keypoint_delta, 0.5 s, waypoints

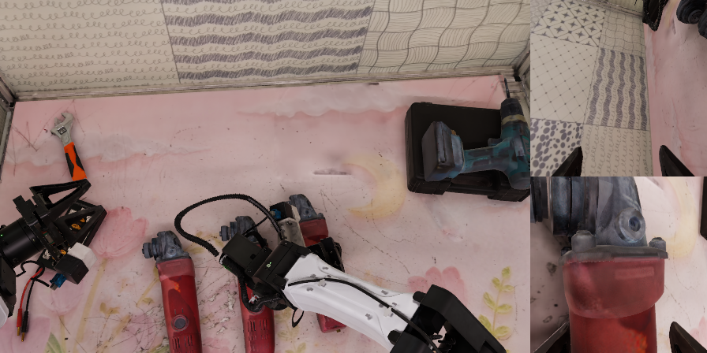R 97 860 289, 43 73 54, 83 -55 9, 78. L -272 691 321, 76 8 64, 8 97 -22, 60. Camera 899, 0 89 46, 100 0 0

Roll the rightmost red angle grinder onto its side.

R501494500510497502501500497 L501512496508497491502500498
